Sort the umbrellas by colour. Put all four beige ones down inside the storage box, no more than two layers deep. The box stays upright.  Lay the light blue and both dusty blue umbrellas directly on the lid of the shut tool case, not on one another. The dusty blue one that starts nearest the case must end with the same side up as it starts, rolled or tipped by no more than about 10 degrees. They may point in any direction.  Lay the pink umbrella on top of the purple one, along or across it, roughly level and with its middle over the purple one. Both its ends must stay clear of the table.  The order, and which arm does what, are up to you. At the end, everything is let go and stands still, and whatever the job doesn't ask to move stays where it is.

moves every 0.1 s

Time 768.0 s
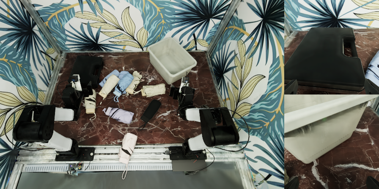C562 R566703371508544589600496494094 L409697372492529595600505507094

L516500499494504502495
L532500497487507504495
L554497496479512508492
L566494495473515510495
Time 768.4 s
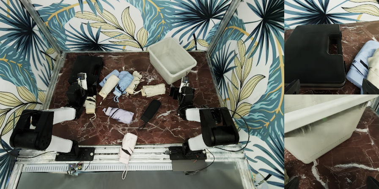C562 R566703371508544589600496494094 L422694373501538592600508495087

L570503490466516513493
L568516482460515516495
L563524476458514517492
L559530474457514518494
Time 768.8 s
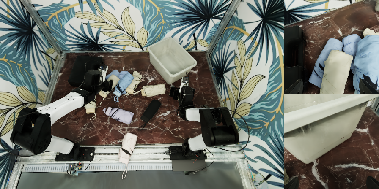C562 R566703371508544589600496494094 L450689374514563577595514471078

L548530473460512517500
L539524474464510516500
L526518475471507512500
L519514477477505510500
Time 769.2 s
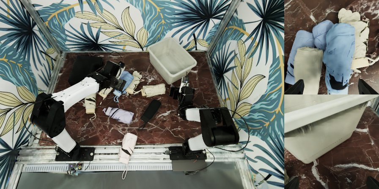C562 R566703371508544589600496494094 L465692372513583554588516455076

L507513480483502507500
L501510484489501504500
L497507488493500502500
L498504492495499501500
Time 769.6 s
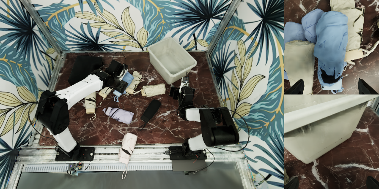C562 R566703371508544589600496494094 L466694369510588546586515452076

L499503495496499501500
L499502496497499501500
L500501498
hold
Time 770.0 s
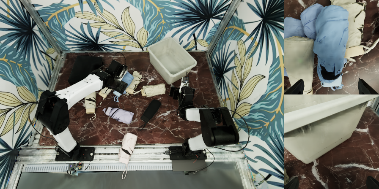C562 R566703371508544589600496494094 L466694367509590543587515452076

hold
hold
hold
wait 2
L505506510500502500500
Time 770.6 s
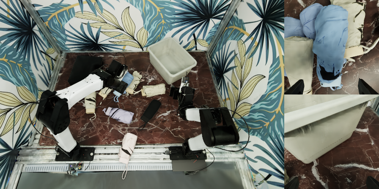C562 R566703371508544589600496494094 L466694368509590543587514452076

L509513520
L512524529500504500500
L512532533501505500500
L508532529502505499500
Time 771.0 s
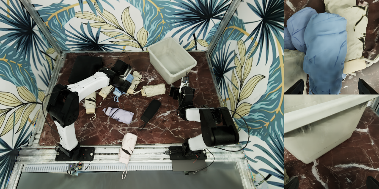C562 R566703371508544589600496494094 L470704374509591540585514449076

L505529526503503499500
L503519520504502498500
L503514516504502498500
L502506512504502498500
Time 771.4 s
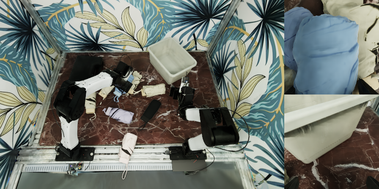C562 R566703371508544589600496494094 L472711378510591540585513448076

L500502509504502499500
L498501506
L497502505
L496503504
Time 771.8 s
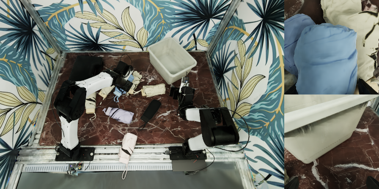C562 R566704371508544589600496494094 L472711379512590542584513448076

L496503503
L496503502
L496504500
L497504498
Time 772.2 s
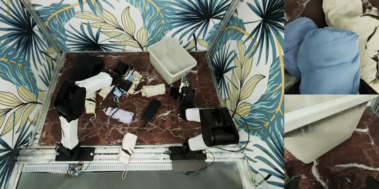C562 R566704371508544589600496494094 L472711380512590543584514447076

L497504498
L498502499
hold
hold
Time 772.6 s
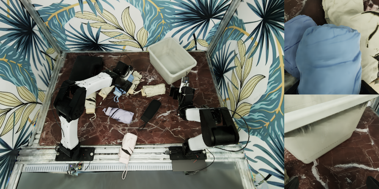C562 R566704371508544589600496494094 L472711380512590543584514447076

L499500499499499500460
L499500499499499500460
L499500499499499500460
L499500499499500500460
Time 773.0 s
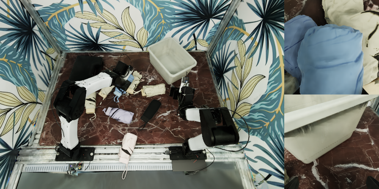C562 R566704371508544589600496494094 L472711380512590543584514447057

L499500499499500500460
L500500499499500500460
L500484499
L500467499
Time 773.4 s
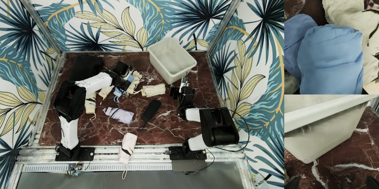C562 R566704371508544589600496494094 L471711380511590541584514447057

L492448499500496500490
L485432502502492498490
L469426507505481496490
L455423510507471494490
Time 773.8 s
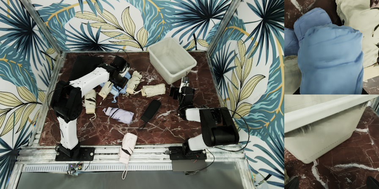C562 R566704371508544589600496494094 L465702379506593537588512454057

L440432520508465494490
L430444527508463494490
L425458534507465495490
L424466537507469496490
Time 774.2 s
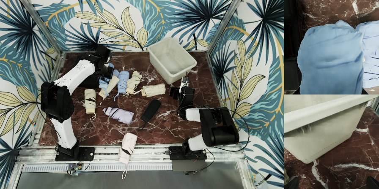C562 R566704371508544589600496494094 L442691385495592538599510489057

L427470540507470496490
L430479543506470497490
L434487541505470497490
L437491537503470497490
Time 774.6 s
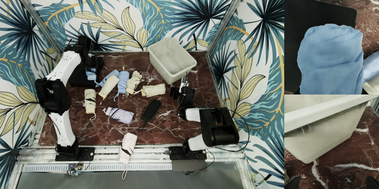C562 R566704371508544589600496494094 L418689398486592537598506521057

L449498530504475498490
L460505526504479499490
L477517516504487500490
L489524515505493500490
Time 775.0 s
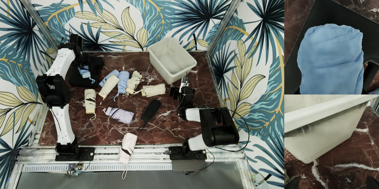C562 R566704371508544589600496494094 L404696403481593531592506540057

L498519514506497501490
L500514516507498501490
L501502517509498501490
L500495516509498501490
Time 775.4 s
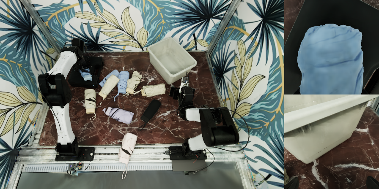C562 R566704371508544589600496494094 L404702403481593531591506540057

L500495514508498501490
L500494513507499501490
L501494512506499501524
L501495511506499501524
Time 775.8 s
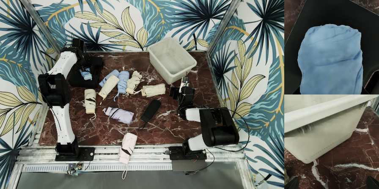C562 R566704371508544589600496494094 L404702405480592534591504541068

L500495510505499501521
L500498504
hold
L501499498
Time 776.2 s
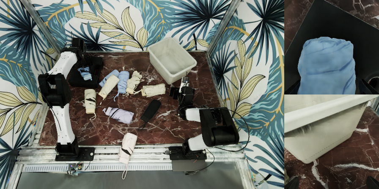C562 R566704371508544589600496494094 L404701407479591537590504542079

L501500498
L502500498
L501500498
L501499498
L501500498
L501500498
hold
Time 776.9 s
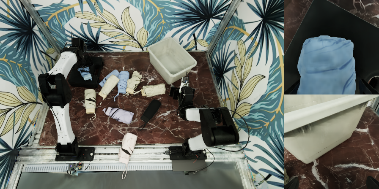C562 R566704371508544589600496494094 L404701406479591536591504542079

hold
hold
hold
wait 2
L500483501
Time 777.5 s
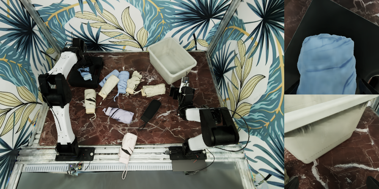C562 R566704371508544589600496494094 L404701406479591536591504542079

L500467501
L506448490
L511441476
L531454458499504500500
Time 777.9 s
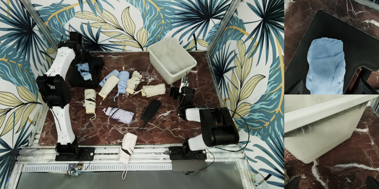C562 R566704371508544589600496494094 L406689405480591537591504541079

L547456452502507501500
L562465454507511501500
L569477463509513501500
L570491471511513500500
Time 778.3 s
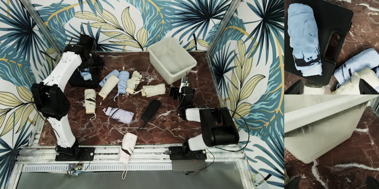C562 R566704371508544589600496494094 L428680389485590541596505526079

L568497477512512500500
L566504480513512500493
L565505482515513499493
L558514486516513498492
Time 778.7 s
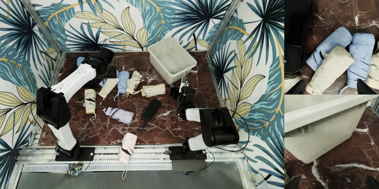C562 R566704371508544589600496494094 L451687379492587548600506507072

L552521489516513498500
L540523497516511497494
L532522502516510497500
L523513507515508496500
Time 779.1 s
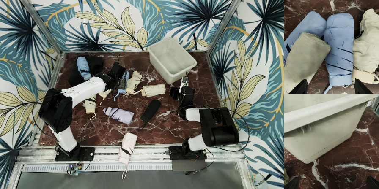C562 R566704371508544589600496494094 L464700373499584554600506494066

L518509509513506496500
L512500511510504497500
L507497510508502498500
L503497507505501499500
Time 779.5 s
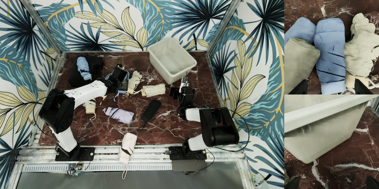C562 R566704371508544589600496494094 L467701374503580561599503490066

L500500504504500500500
L499501502
L499502502
hold
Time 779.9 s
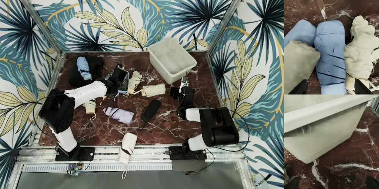C562 R566704371508544589600496494094 L467701375503578562599504490066

hold
hold
hold
hold
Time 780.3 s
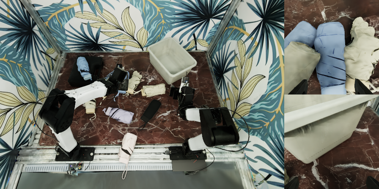C562 R566704371508544589600496494094 L467701375503578563599504490066

hold
L500508508498499500500
L500515516497498500500
L501526525497497500500
L503530530497496499500
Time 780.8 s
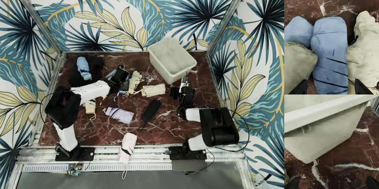C562 R566704371508544589600496494094 L468708378500580560599506491066

L502527528499497498500
L503523523501498497500
L503516517501499496500
L504512514502500496500
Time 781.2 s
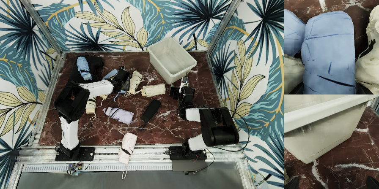C562 R566704371508544589600496494094 L468716383499580559600506493066

L502506511501500497500
L502504509
L502502507
L502501506
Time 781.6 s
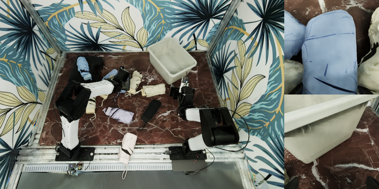C562 R566704371508544589600496494094 L468718384499580560600506493066

L502501506
L501500506
L501500505
L501499504
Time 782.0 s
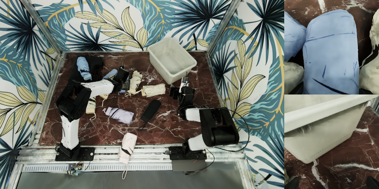C562 R566704371508544589600496494094 L468718385500580560600505493066

L501498503
L502498502
L501498501
L501498501
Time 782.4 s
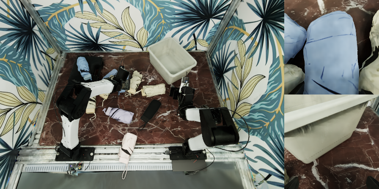C562 R566704371508544589600496494094 L468718385501580560600504493066

hold
hold
hold
L500499500500500500460
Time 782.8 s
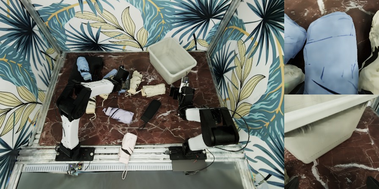C562 R566704371508544589600496494094 L468718385501580560600504493061

L500499500500500500460
L500499500500500500460
L500499500500500500460
L500499500500500500460
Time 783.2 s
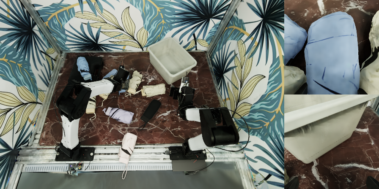C562 R566704371508544589600496494094 L468718385501580560600504493055

hold
L500484500
L500469500
L495451500501498500490
L490434500502497499490
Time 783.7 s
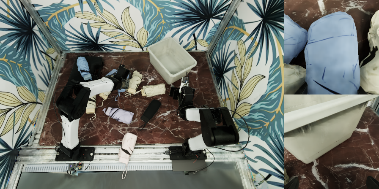C562 R566704371508544589600496494094 L468715385499582557600506493055

L474420501504491498490
L459413503505485498490
L443426514504480498490
L433443524502477500490
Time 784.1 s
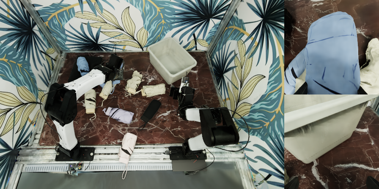C562 R566704371508544589600496494094 L458693389495580559600503504055

L430465535501478501490
L432479541500480502490
L438495546498482502490
L442505547497483502490
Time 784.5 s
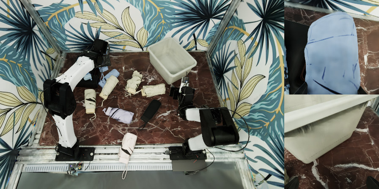C562 R566704371508544589600496494094 L437685405483579558597502525055

L447505544497484502490
L451501541498485501490
L462508531499488501490
L470519522500490501490
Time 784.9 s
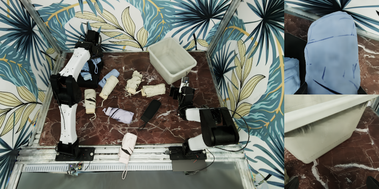C562 R566704371508544589600496494094 L422689420475580555593502538055

L482533509498493502490
L489538506499495502490
L495529506501497501490
L496521506503497501490
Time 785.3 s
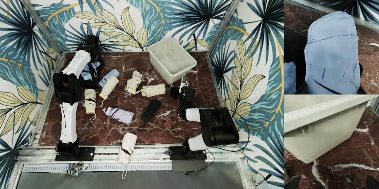C562 R566704371508544589600496494094 L419700421473582550591505540055

L497509507505497501490
L498503506505497501490
L498501503503497501490
L497500501502497501490
